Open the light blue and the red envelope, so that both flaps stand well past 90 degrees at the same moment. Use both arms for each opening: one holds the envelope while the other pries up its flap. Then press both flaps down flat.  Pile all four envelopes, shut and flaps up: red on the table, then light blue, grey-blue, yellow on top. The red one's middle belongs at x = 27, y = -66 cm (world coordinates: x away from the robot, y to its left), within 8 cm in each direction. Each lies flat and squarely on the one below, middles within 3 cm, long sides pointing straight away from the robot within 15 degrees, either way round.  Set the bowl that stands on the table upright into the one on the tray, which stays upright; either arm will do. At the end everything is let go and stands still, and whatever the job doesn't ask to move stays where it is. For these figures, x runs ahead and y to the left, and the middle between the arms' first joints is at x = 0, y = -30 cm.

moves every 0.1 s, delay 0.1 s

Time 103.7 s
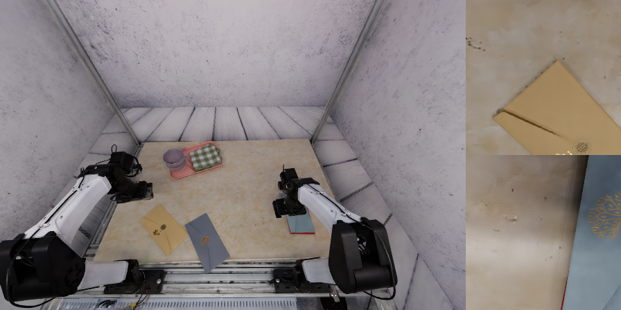C549 R551685322499600504599501515071 L400663331499598518599499511072

R439490463495497499500 L494493513505502503500
R439488467497498500500 L494493512505502503500
R437486471499498500500 L495494511505501502500
R438488471498498500500 L496496507503500502500
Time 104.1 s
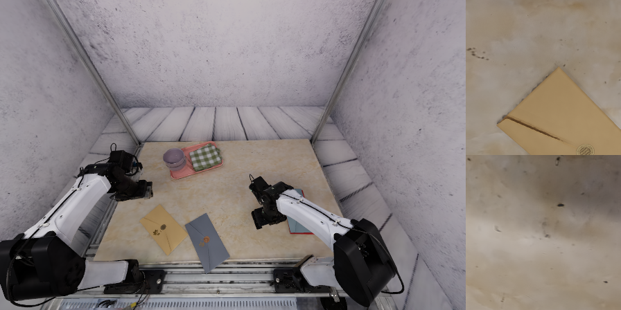C549 R529681312499600502596501529071 L399662333498598520600501508072

R438491470497498499500 L498498503
R439492470497498498500
R439492470497498498500
R439492470497497498500
